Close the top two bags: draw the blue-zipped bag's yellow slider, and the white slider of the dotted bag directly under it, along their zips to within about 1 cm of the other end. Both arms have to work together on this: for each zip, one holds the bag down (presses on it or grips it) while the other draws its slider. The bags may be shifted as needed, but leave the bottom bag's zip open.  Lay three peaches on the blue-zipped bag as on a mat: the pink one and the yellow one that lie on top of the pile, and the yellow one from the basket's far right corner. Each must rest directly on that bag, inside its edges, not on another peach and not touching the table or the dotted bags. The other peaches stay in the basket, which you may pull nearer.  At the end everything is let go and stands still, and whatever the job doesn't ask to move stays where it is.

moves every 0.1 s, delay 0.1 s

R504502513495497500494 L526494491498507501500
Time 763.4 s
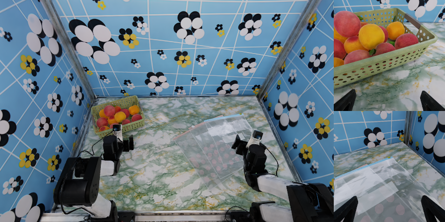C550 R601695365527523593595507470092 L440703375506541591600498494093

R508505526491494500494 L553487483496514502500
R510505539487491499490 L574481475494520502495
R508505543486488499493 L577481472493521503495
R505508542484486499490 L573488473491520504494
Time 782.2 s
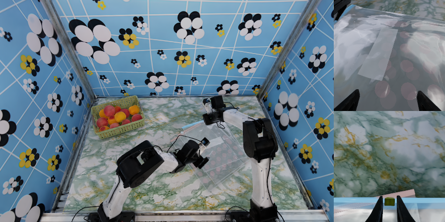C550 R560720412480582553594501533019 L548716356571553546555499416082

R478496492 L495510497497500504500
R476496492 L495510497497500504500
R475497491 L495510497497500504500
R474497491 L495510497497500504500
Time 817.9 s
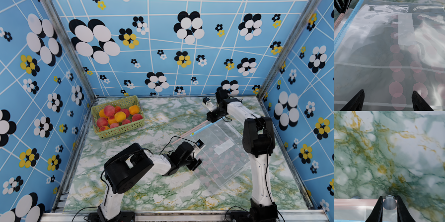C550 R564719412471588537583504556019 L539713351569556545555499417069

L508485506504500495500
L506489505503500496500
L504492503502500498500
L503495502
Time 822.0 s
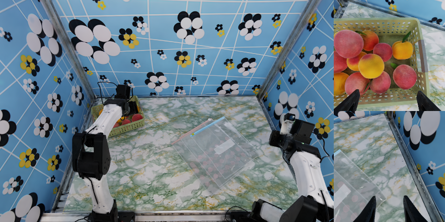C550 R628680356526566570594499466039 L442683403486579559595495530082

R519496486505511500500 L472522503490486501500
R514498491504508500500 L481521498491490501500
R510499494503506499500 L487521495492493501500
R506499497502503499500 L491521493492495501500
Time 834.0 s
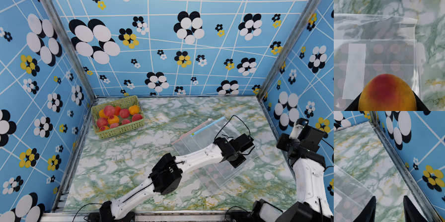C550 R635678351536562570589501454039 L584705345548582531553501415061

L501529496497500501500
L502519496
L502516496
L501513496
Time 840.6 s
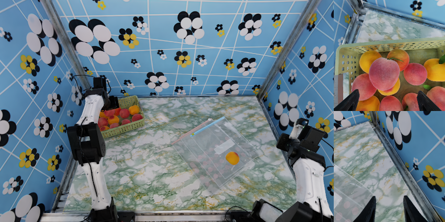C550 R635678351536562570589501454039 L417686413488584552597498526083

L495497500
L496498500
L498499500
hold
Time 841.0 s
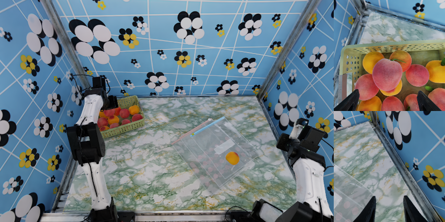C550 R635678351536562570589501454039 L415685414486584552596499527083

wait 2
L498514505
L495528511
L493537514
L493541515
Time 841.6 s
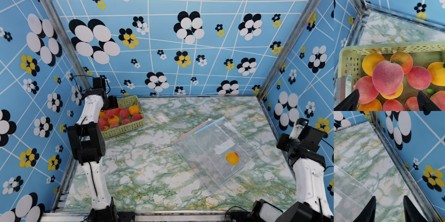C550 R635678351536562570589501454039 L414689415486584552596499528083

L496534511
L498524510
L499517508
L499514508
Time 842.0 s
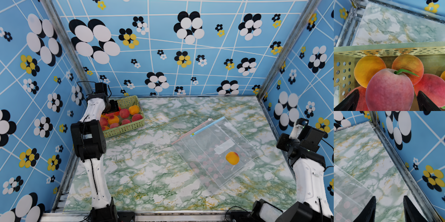C550 R635678351536562570589501454039 L413699418486585551596499529083

L500514505
L500514503
L501511501
L501509500
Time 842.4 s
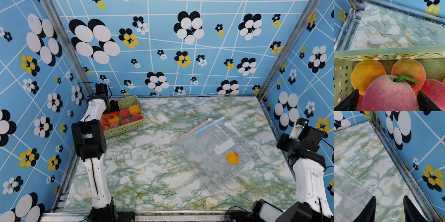C550 R635678351536562570589501454039 L412701419485584552596499529083

L501508500
L501508499
L501508499
L501507499
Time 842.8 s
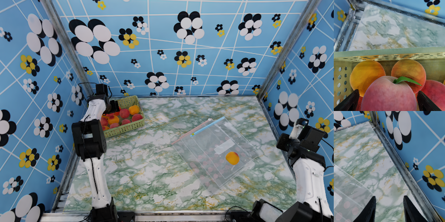C550 R635678351536562570589501454039 L412701420485584552596499529083

L501504500
hold
hold
hold
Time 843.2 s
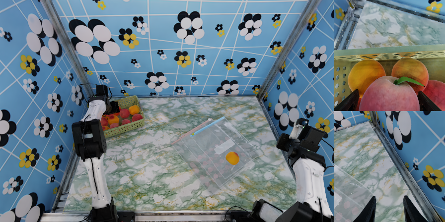C550 R635678351536562570589501454039 L412703419485584552596499528083

hold
hold
L500500500500500499495
L500500500500500499495
L500500500500500499493
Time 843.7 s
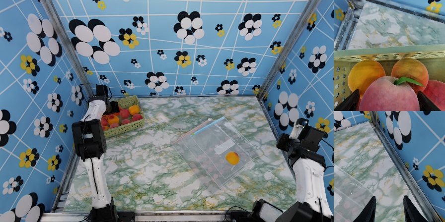C550 R635678351536562570589501454039 L412703419486584552596499528080

L501500500500500500493
L501500500500500500493
L501499500500500500493
L501499500500500500493
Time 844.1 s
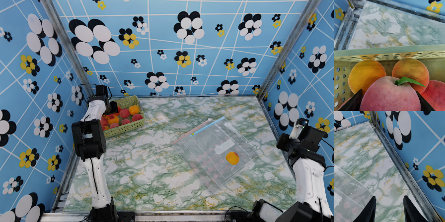C550 R635678351536562570589501454039 L412703419486584552596499528070

L501499500500500500493
L501499500500500500493
L501500500500500500493
L501500500500500500493
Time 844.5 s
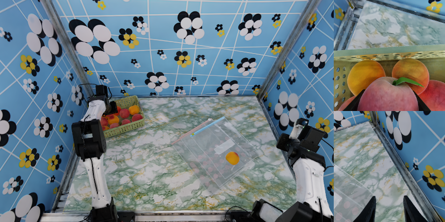C550 R635678351536562570589501454039 L412703419486584552596499528063

L501500500500500500493
L501500500500500500495
L501499500500500500506
hold
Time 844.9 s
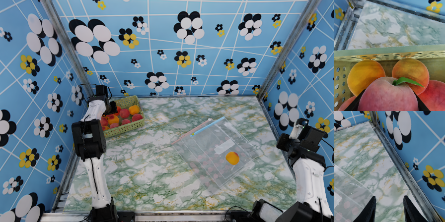C550 R635678351536562570589501454039 L412703419486584552596499528061

hold
L500485500503500501500
L500470501506500501500
L499458501508500502500
L500446501510500502500
L500439501512500502500
L500439500512500502500
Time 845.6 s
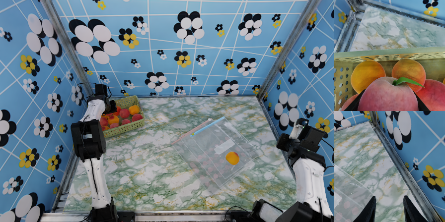C550 R635678351536562570589501454039 L412699420485582555596498528061

L500450500510500502500
L500462500507500502500
L500472500505500501500
L500475500505500501500
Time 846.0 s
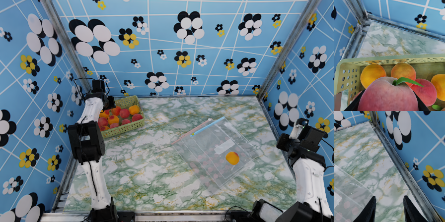C550 R635678351536562570589501454039 L412690420485579560596498528061

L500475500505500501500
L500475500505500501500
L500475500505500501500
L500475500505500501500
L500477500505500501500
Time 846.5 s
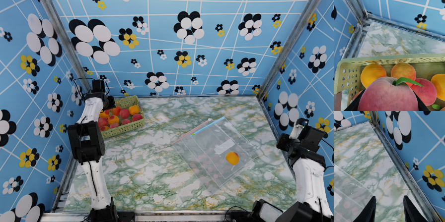C550 R635678351536562570589501454039 L412689420485579560596498528061

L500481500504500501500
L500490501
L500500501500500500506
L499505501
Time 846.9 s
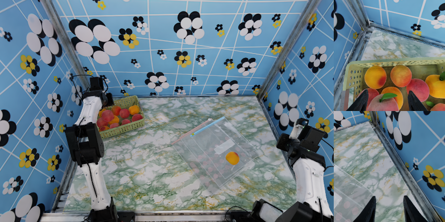C550 R635678351536562570589501454039 L412683419484576563596497528057

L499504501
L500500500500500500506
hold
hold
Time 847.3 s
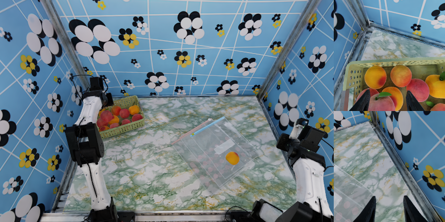C550 R635678351536562570589501454039 L412683419484576563596497528051

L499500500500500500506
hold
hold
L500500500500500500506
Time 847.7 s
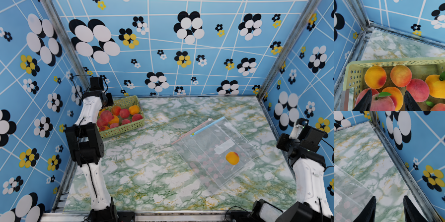C550 R635678351536562570589501454039 L412683419484576563596497528047

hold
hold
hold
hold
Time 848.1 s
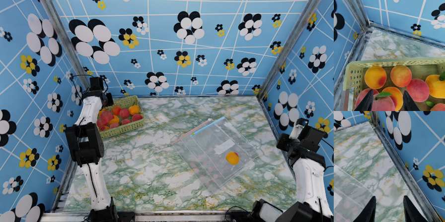C550 R635678351536562570589501454039 L412683419484576563596497528044

L501501489497499499519
L502503477493497498519
L502504466490496498523
L503504460489495497513
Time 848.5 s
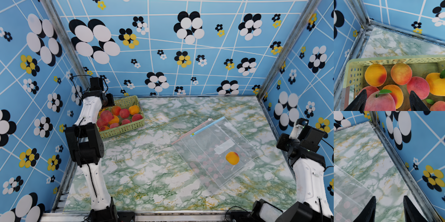C550 R635678351536562570589501454039 L412683417484578561596497528065

L502504461489495497519
L501505465490495498513
L499507470491495498507
L499509474492496498500
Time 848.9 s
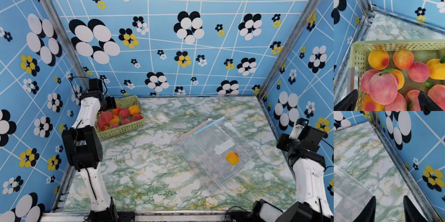C550 R635678351536562570589501454039 L414682408485582555595497531087

L498507480493496499500
L497505485495497500500
L497504489496497500500
L497502491497497500500
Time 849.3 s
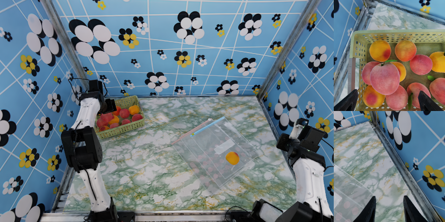C550 R635678351536562570589501454039 L414684405485585550595498532087

L496502491498497500500
L496501492498497500500
L497501494
L497501496
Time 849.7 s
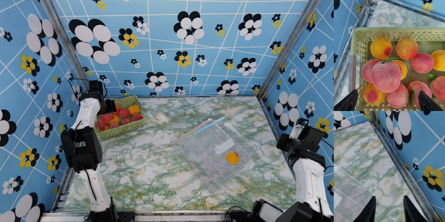C550 R635678351536562570589501454039 L414684403485586549594498533087

L498502497
L498501498
hold
hold
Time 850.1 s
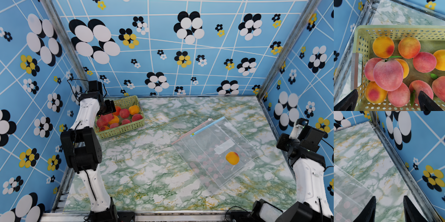C550 R635678351536562570589501454039 L413684402484586548594498535087

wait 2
L498514505
L495528510
L494536513
L493540516
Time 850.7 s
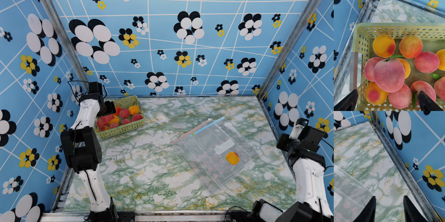C550 R635678351536562570589501454039 L413687402484586548594498535087

L494539517
L496538515
L497533513
L498529512
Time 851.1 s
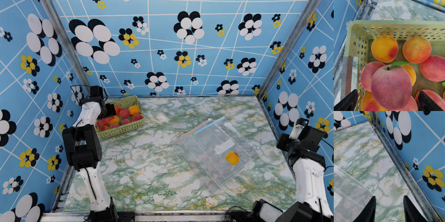C550 R635678351536562570589501454039 L411694405483586548593498536087

L499525510
L499524508
L500522506
L500521505
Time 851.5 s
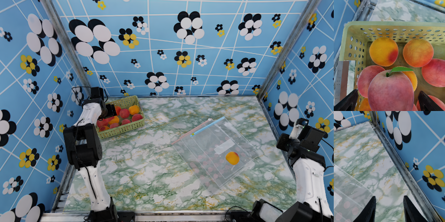C550 R635678351536562570589501454039 L411696406483585549593498536087

L500520505
L500520504498502500500
L501518503498502500500
L501510502
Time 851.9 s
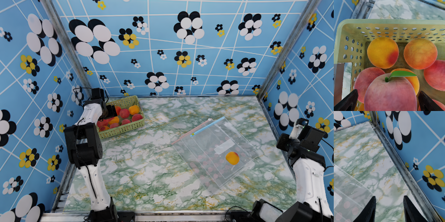C550 R635678351536562570589501454039 L410700407483586548593498535087

L501501502
L501498502
L501498501
hold
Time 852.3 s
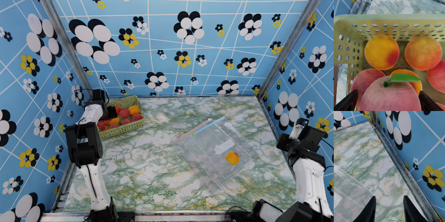C550 R635678351536562570589501454039 L410702407483586548594499535087

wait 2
L500499499500500500495
L500499499500500500495
L500499499500500500493
L500499499500500500493
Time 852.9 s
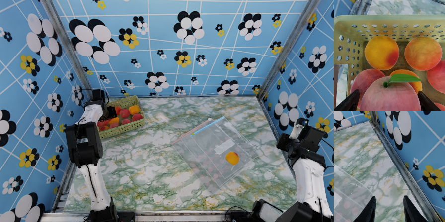C550 R635678351536562570589501454039 L410702407483586548594499534082

L500499500500500500493
L500498500500500500493
L500498500500500500493
L500499500500500500493
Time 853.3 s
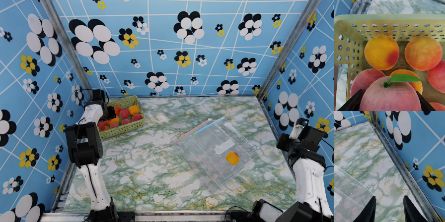C550 R635678351536562570589501454039 L410702407483586548594499534071

L500499500500500500493
L500499500500500500493
L500499500500500500493
L500499500500500500493
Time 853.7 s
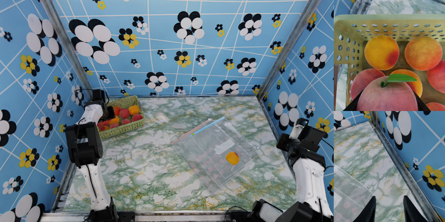C550 R635678351536562570589501454039 L410702407483586548594499534062

L500499500500500500493
L500499500500500500493
L500499500500500500495
L500499500500500500506
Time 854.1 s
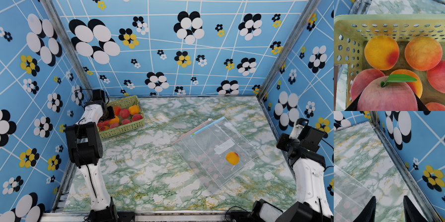C550 R635678351536562570589501454039 L410702407483586548594499534060

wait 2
L500484501503500500500
L500468501507500501500
L500455502510500502500
L499444502512500503500
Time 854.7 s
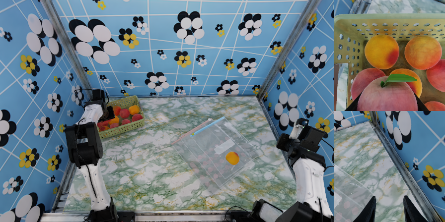C550 R635678351536562570589501454039 L410700407483586549594499534060

L499445501512500503500
L500453500511500502500
L500467500508500501500
L500476501506500501500
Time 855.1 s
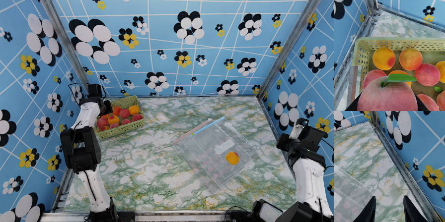C550 R635678351536562570589501454039 L410686407481580558594497534060

L499484501504500501500
L499488501503500501500
L499488501503500501500
L499488501503500501500
L499488501503500501500
L499487501503500501500
L499488502503500500500
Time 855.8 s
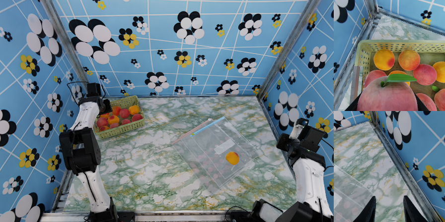C550 R635678351536562570589501454039 L411684407481579559594497534060

L500489502503500500500
L500492502
L500496501
L500498501
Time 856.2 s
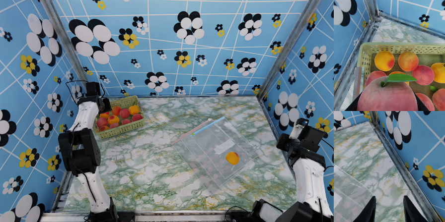C550 R635678351536562570589501454039 L410681407481577560594497534060

hold
hold
L523499495500505500500
L547498489500510500500
L566499483499514501500
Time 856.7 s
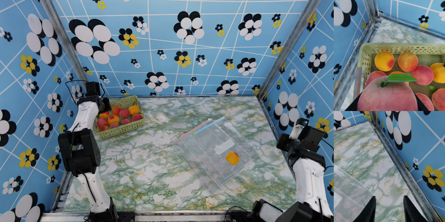C550 R635678351536562570589501454039 L412680406481577561594497533060

L579502482498517501500
L577506482497516501500
L571510480496515501500
L568512479496514501500
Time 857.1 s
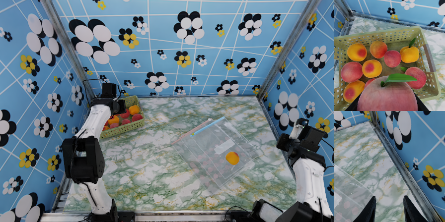C550 R635678351536562570589501454039 L437677401493577564599496514060

L568512477496514502500
L568513476496514502500
L568514476495513503500
L567517475495513503500
